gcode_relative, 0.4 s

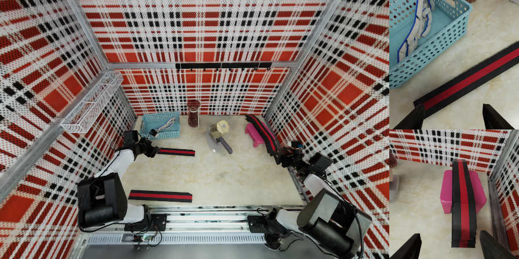R 332 -419 158, 90 25 -37, 27 -96 1, 72. L 382 318 119, 61 -30 -73, -54 -83 -11, 69. Camera -43 58 798, 64 1 -77, 1 -100 0

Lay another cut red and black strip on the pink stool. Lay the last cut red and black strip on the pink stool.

T1 G91 G1 X-8.0 Y44.7 Z2.0 A-1.3 B2.5 C3.8 S72.2
T2 G91 G1 X3.2 Y-6.0 Z-10.1 A1.6 B1.8 C-6.9 S69.8
